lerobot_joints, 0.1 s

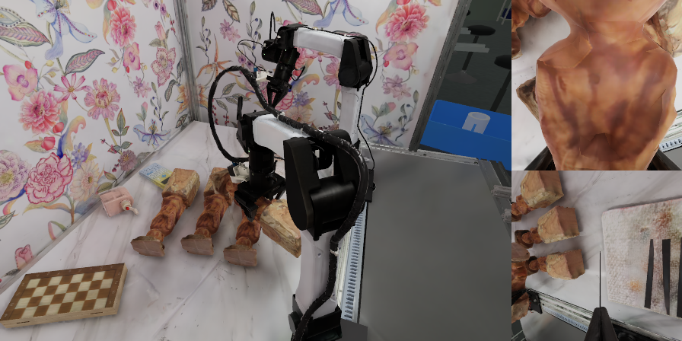R joints -23 94 96 -92 -30 -15, 292 -339 238, 20 45 -87, -9 -87 -48, 2. L joints -51 97 82 -75 0 -23, 192 68 142, 0 -1 -100, -46 -89 0, 77. Camera 11 595 675, 28 -75 -59, -94 -34 -1
{"right_j1.pos": -23.0, "right_j2.pos": 93.7, "right_j3.pos": 96.3, "right_j4.pos": -91.8, "right_j5.pos": -29.6, "right_j6.pos": -14.6, "right_grip.pos": 2, "left_j1.pos": -50.7, "left_j2.pos": 96.6, "left_j3.pos": 82.2, "left_j4.pos": -75.2, "left_j5.pos": 0.3, "left_j6.pos": -23.4, "left_grip.pos": 81}

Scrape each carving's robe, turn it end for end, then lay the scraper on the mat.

{"right_j1.pos": -23.0, "right_j2.pos": 93.7, "right_j3.pos": 96.3, "right_j4.pos": -91.8, "right_j5.pos": -29.6, "right_j6.pos": -14.6, "right_grip.pos": 0, "left_j1.pos": -54.5, "left_j2.pos": 98.9, "left_j3.pos": 84.7, "left_j4.pos": -75.8, "left_j5.pos": -1.4, "left_j6.pos": -11.7, "left_grip.pos": 38}
